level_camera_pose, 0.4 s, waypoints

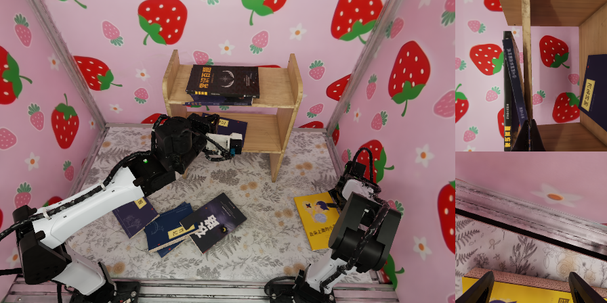R 458 813 400, 40 90 14, 28 2 -96, 84. L -29 448 488, 45 9 89, -4 100 -8, 3. Camera 872, 1 77 64, 100 -1 0
R615703350540590514528502404084 L493612372545509589496600492003

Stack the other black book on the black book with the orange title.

R614713347540591507515501401083 L493644371555544571497586449003
